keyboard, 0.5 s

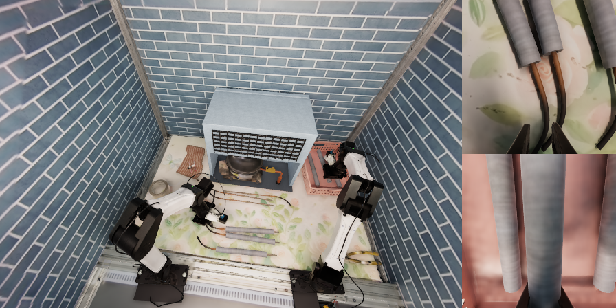R 522 847 542, 0 98 18, 100 1 -6, 20. L -87 859 303, 34 93 -16, -40 -1 -91, 22. Camera 906, 0 77 64, 100 0 0

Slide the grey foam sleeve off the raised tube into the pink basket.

R> f18 w1 x6 L> f5 s1 x1
